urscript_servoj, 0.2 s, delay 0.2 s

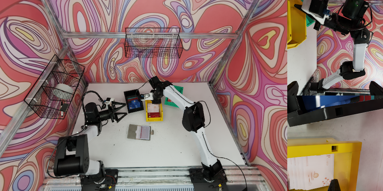R joints 30 141 132 -61 -2 -65, 481 -15 80, 30 21 -93, 95 5 32, 0. L joints 5 82 31 43 76 -83, 314 170 212, 34 -94 -4, 3 -3 100, 90. Camera -130 61 878, 64 -1 -77, -1 -100 0
servoj([0.5298, 2.4559, 2.3057, -1.0719, -0.0289, -1.1291]) # right
rq_move(255) # right
servoj([0.0820, 1.4331, 0.5459, 0.7446, 1.3290, -1.4526]) # left
rq_move(2) # left

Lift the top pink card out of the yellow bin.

servoj([0.5791, 2.5761, 2.4154, -1.1211, 0.1364, -1.0759]) # right
servoj([0.0820, 1.4331, 0.5459, 0.7430, 1.3290, -1.4526]) # left
rq_move(0) # left
